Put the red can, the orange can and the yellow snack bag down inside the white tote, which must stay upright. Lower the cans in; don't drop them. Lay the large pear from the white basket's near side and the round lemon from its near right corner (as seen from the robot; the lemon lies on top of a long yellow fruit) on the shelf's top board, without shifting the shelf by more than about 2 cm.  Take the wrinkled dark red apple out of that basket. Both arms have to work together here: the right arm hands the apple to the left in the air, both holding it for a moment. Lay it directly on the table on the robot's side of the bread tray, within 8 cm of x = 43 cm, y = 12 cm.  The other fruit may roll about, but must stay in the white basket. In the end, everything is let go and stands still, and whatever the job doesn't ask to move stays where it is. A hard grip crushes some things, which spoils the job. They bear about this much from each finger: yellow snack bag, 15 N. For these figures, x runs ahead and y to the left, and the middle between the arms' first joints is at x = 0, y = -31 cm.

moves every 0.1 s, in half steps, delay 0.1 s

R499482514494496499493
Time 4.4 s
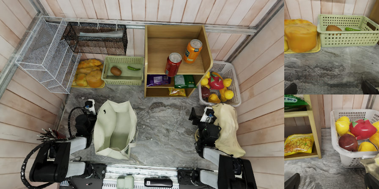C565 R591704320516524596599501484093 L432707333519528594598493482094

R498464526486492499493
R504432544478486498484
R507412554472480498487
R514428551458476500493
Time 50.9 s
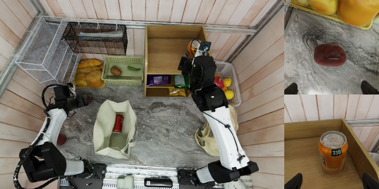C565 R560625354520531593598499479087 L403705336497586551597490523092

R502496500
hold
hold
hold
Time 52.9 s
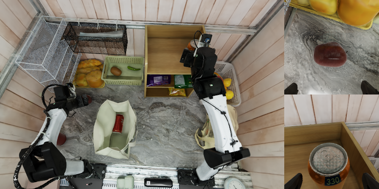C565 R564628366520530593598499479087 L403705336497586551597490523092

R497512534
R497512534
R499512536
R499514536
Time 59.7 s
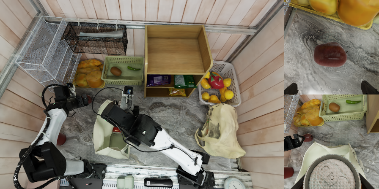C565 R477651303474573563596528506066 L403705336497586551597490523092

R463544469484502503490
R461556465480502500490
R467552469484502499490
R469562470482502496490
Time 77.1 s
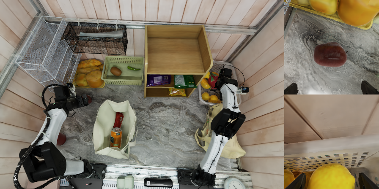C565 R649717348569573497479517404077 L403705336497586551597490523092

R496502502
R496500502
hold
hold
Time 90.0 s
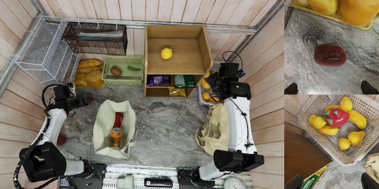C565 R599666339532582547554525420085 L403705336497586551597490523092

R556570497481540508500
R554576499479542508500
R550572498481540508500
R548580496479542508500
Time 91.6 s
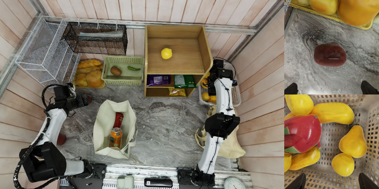C565 R615703353539591512493516401077 L403705336497586551597490523092

R509534459480516496500
R509540459478516496500
R507544459476516496500
R507540459478514498500
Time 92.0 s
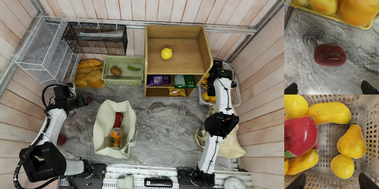C565 R615705352540591509488515402077 L403705336497586551597490523092

R506532457478512498500
R506522457480510498500
R506522457478508496500
R507520459480506496500
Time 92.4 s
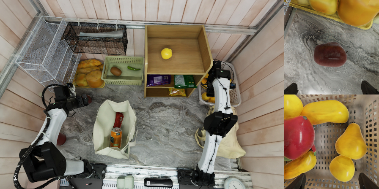C565 R615707352540592507484514402077 L403705336497586551597490523092

R507520461480504496500
R507520459480504498500
R505520461480504498500
R501518468482502500500
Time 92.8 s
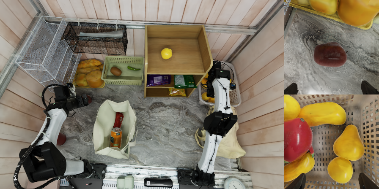C565 R616708350541591504483512402077 L403705336497586551597490523092

R500512480488502499500
R501508488494500501500
hold
hold
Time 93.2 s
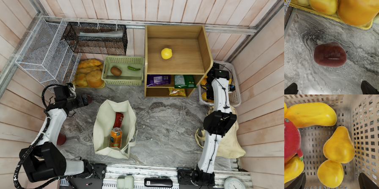C565 R616711347541591496482504402077 L403705336497586551597490523092

R501488508
R501486510506500499500
R501486508
R499486508
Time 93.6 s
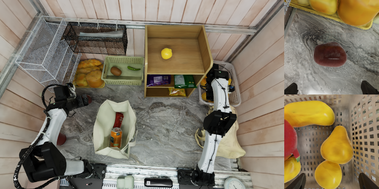C565 R616711346541591496482504402077 L403705336497586551597490523092

R498492504
R500494502
R500496502
hold
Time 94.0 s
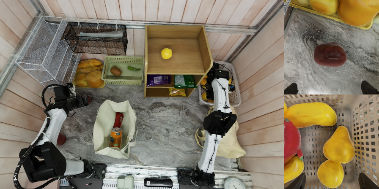C565 R616710347541591497482505402077 L403705336497586551597490523092

hold
R498504496
R498506496
R500506496
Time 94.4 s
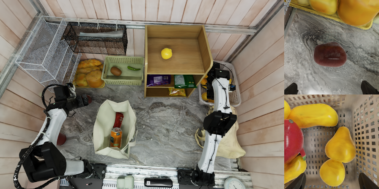C565 R616709348542591499482507402077 L403705336497586551597490523092

R500506496
R500506498
R498506498
R509530493494502495500
R521550490489504491500
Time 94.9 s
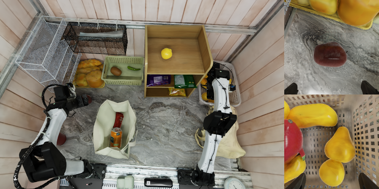C565 R616710347542591498482506402077 L403705336497586551597490523092

R521548492489504489500
R528544498495504488500
R532546497495504488500
R532548495495504490500
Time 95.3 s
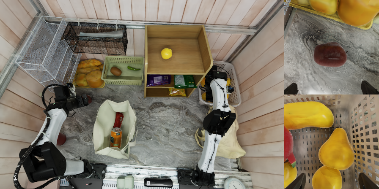C565 R617716345544590492482501402077 L403705336497586551597490523092

R532536501499504490500
R526530500499504492500
R522530500498502494500
R520530500
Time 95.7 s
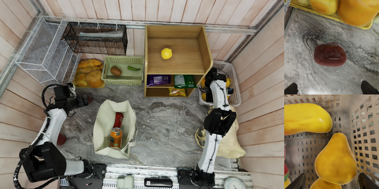C565 R620720345546588491480501402077 L403705336497586551597490523092

R520532498
R522534496
R522534496
R520530498
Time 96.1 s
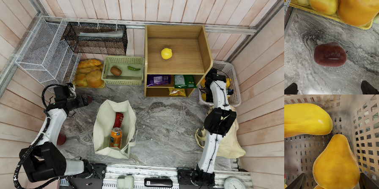C565 R622722345546588491479501402077 L403705336497586551597490523092

R516524499
R512520499
R510518499
R510516497
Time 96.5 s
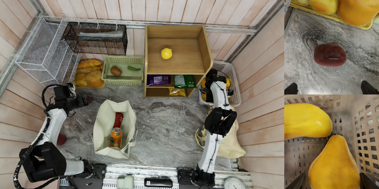C565 R622724345546588491478501402077 L403705336497586551597490523092

R510514497
R510514497
R510512497
R508510497
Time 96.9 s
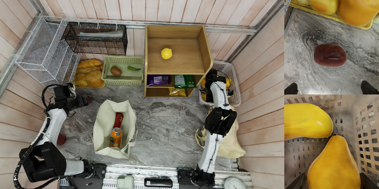C565 R623725345547588491479501402077 L403705336497586551597490523092

R504506498
hold
hold
hold
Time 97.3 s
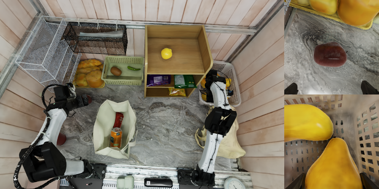C565 R624726345548587490479500402077 L403705336497586551597490523092

hold
R498498498500500500495
R500498498500500500495
R500498500500500500493
R500494502502500500493
R500492502502500500493
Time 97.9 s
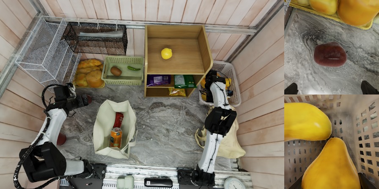C565 R624727344548587489479499402070 L403705336497586551597490523092

R500492502502500500493
R500492502502500500493
R500492502502500500495
R500492502502500500506
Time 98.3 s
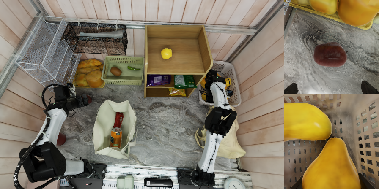C565 R624727344548587489479499402067 L403705336497586551597490523092

R500492502
R504472502
R508450503504500498500
R508424505508500495500
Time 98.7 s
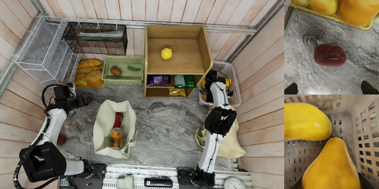C565 R624726344548587489479499402067 L403705336497586551597490523092

R508410505508498495500
R504394502509494493500
R500374500511492493500
R492352495513484493500
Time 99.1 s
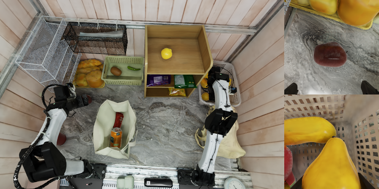C565 R625717346549587493481502402067 L403705336497586551597490523092

R484328495517476491500
R486360495513480493500
R477356492515474491500
R465360491513466491500
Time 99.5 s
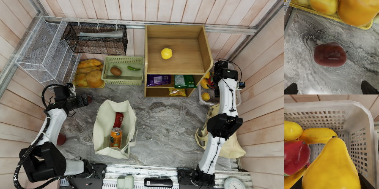C565 R625697345552586502489509401067 L403705336497586551597490523092

R450354480513458489500
R440338479519452488500
R432342478521448486500
R426352484523446486500
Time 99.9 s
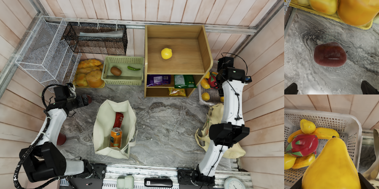C565 R618677340554583515508513401067 L403705336497586551597490523092

R421374489523446484500
R415386493523444484500
R411394495523444484500
R409392498527446484500
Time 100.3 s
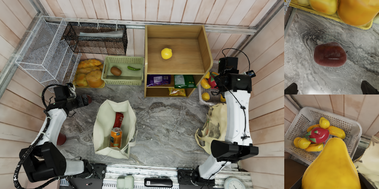C565 R607659335554577535535517408067 L403705336497586551597490523092

R408394500527446484500
R408398502529446484500
R408402508529448484500
R409408512529448484500
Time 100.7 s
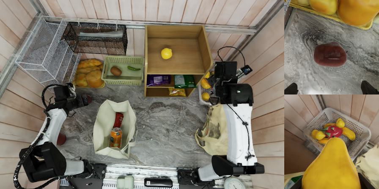C565 R594646332549569553559519422067 L403705336497586551597490523092

R408412522529446486500
R408418528529446486500
R409426542531446485500
R408432552531446483500
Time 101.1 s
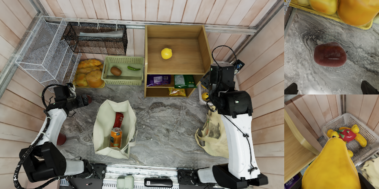C565 R582637332540561569578517440067 L403705336497586551597490523092

R412446570531446485500
R415452583533444485500
R434458572529456491500
R436468580527458492500
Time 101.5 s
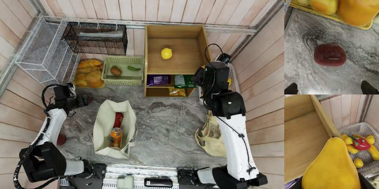C565 R573635339528554580591512460067 L403705336497586551597490523092

R435476590527456492500
R438488594525458492500
R440502599523458492500
R444502601525458492500
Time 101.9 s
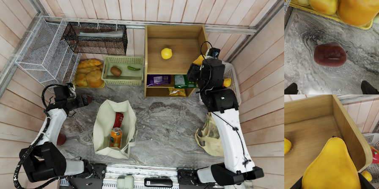C565 R566636349516549586597507477067 L403705336497586551597490523092

R450498601528458494500
R456496592528462494500
R457492580528464496500
R460486568526468498500
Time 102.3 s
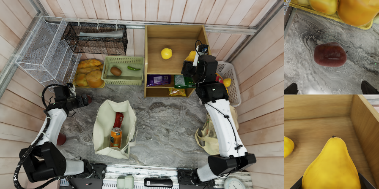C565 R562643361506546588600502492067 L403705336497586551597490523092

R465482559526472500500
R472476547524478500500
R475474540522482502500
R475474536520484502500
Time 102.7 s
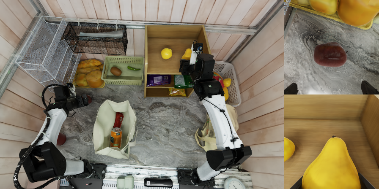C565 R560646367499543590600499501067 L403705336497586551597490523092

R477480536520484502500
R479482536518484502500
R479484536518484502500
R479488534516484503500
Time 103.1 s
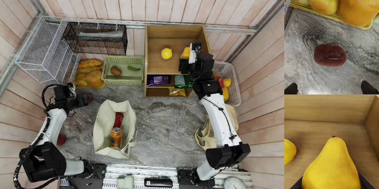C565 R559646370497541591600498505067 L403705336497586551597490523092

R479488532514486505500
R480486526514488505500
R482484522512490505500
R482484520512490505500
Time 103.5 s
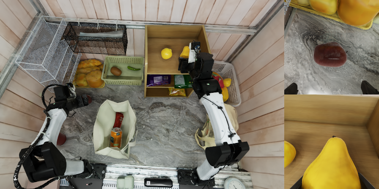C565 R559647371495540592600497507067 L403705336497586551597490523092

R482486520512490505500
R482486520510490505500
R485486515510492505500
R489486511508494503500
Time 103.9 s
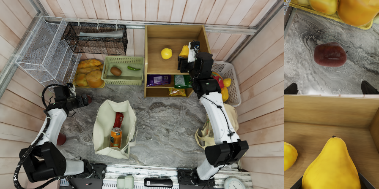C565 R558647373493538592600498509067 L403705336497586551597490523092

R494486504506496503500
R498488502
R500490500
R502490500
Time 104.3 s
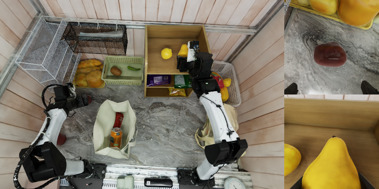C565 R557646374489536593599499512067 L403705336497586551597490523092

R504492500
R504492500
R502494500
R502494500
R502494500
R502494500
R502494498
R502496500
R502496498
R500496498
R500496498
R500496498
R500496498
R500496498500500500524
R500496500500500500524
